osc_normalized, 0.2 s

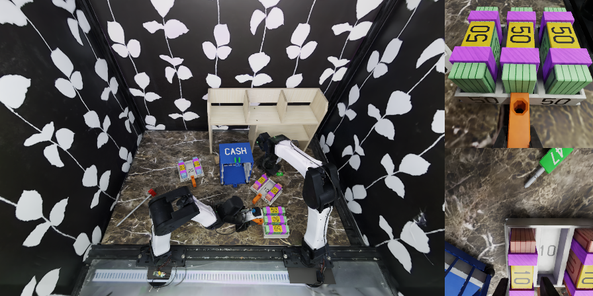R 357 -165 90, 2 -2 -100, -71 -70 0, 31. L 142 -96 19, 3 -83 -56, -100 -3 0, 16. Camera -134 55 883, 64 0 -77, 1 -100 1

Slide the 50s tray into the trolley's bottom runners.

[-0.031, -0.013, 0.130, -0.016, -0.063, 0.223, 0.95, 0.002, 0.072, 0.128, 0.039, 0.014, 0.163, 1.00]
